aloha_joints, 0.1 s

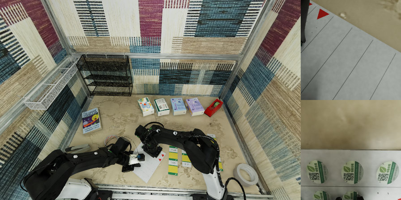R joints 55 118 85 -56 1 87, 227 6 16, 0 0 -100, -55 -83 0, 16. L joints -35 78 24 -9 32 47, 158 83 16, 0 -66 -75, -100 0 0, 0. Camera -102 -1 834, 69 3 -72, 3 -100 -1
[-0.615, 1.363, 0.425, -0.154, 0.558, 0.825, 0.00, 0.951, 2.064, 1.480, -0.978, 0.012, 1.526, 0.18]

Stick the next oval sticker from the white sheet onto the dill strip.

[-0.616, 1.368, 0.418, -0.171, 0.532, 0.815, 0.00, 0.952, 2.059, 1.492, -1.006, 0.011, 1.528, 0.06]
